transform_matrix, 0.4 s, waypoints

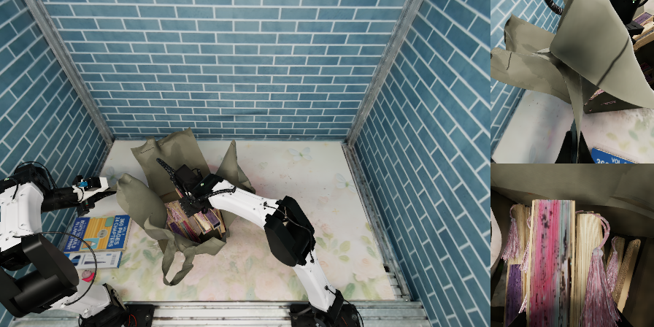R 330 108 105, 38 29 -88, 60 -80 0, 54. L 292 331 239, 51 -70 -50, -85 -32 -42, 5. Camera -132 -58 880, 64 -1 -77, -1 -100 1
right matrix: 0.705 0.599 0.380 0.330 0.524 -0.801 0.289 0.108 0.478 -0.004 -0.878 0.105; gripper: 0.054
left matrix: -0.128 -0.849 0.512 0.292 -0.642 -0.322 -0.695 0.331 0.756 -0.418 -0.505 0.239; gripper: 0.005

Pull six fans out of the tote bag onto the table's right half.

right matrix: 0.704 0.596 0.386 0.318 0.522 -0.803 0.288 0.095 0.481 -0.001 -0.877 0.137; gripper: 0.014
left matrix: -0.120 -0.852 0.510 0.292 -0.634 -0.330 -0.699 0.330 0.764 -0.408 -0.500 0.240; gripper: 0.003
